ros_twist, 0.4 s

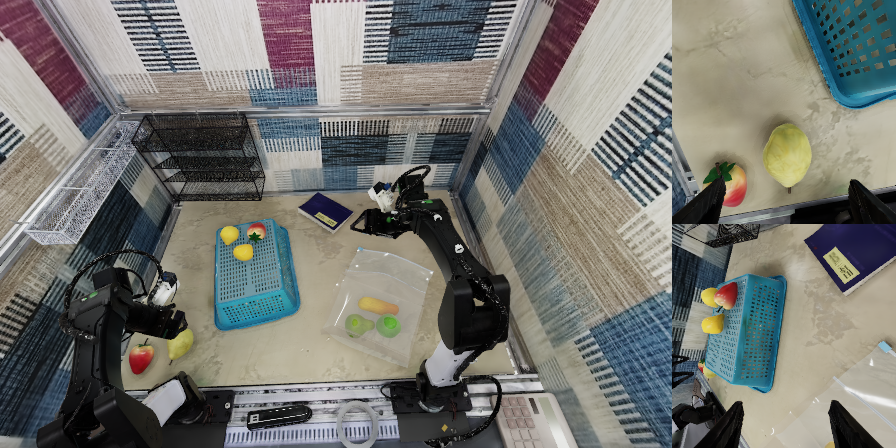R 394 -155 219, 32 71 -63, 29 -70 -65, 60. L 178 373 127, 21 -4 -98, -24 -97 -1, 87. Camera -110 -75 883, 62 -1 -79, -4 -100 -2

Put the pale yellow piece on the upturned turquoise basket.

right_twist: {linear: {x: 0.000, y: 0.000, z: 0.000}, angular: {x: 0.00, y: 0.00, z: 0.00}}
right_gripper: {position: 0.060}
left_twist: {linear: {x: -0.025, y: 0.020, z: -0.011}, angular: {x: 0.00, y: 0.01, z: 0.02}}
left_gripper: {position: 0.088}
